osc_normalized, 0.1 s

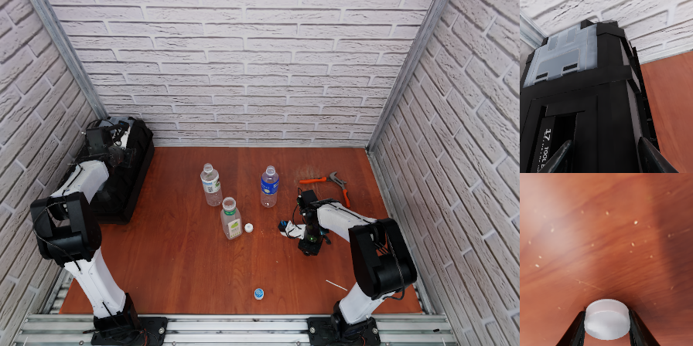R 250 -234 17, -1 0 -100, 91 -42 -1, 40. L 545 437 181, 78 20 -60, -3 -93 -36, 61. Camera -131 -51 893, 63 -1 -78, 0 -100 2

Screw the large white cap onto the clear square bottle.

[0.002, 0.002, 0.045, 0.000, 0.000, 0.000, 0.42, -0.001, -0.012, 0.013, 0.046, 0.005, -0.001, 0.00]
